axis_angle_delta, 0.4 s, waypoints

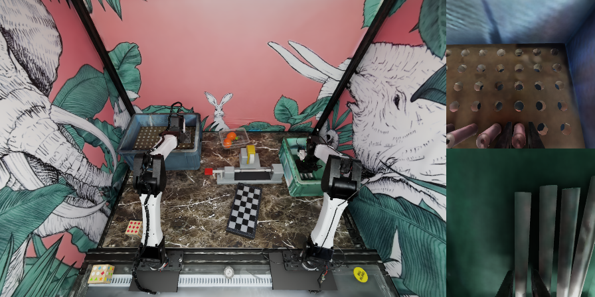R 425 -394 18, 12 -1 -99, 0 -100 1, 18. L 603 269 114, 70 1 -72, 1 -100 0, 17. Camera -120 43 879, 64 0 -77, 0 -100 0

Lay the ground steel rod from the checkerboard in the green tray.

right position: 0.2 0.3 -0.4; rotation: 0.81 -0.27 0.52 0.9; gripper: 1.7
left gripper: 1.3
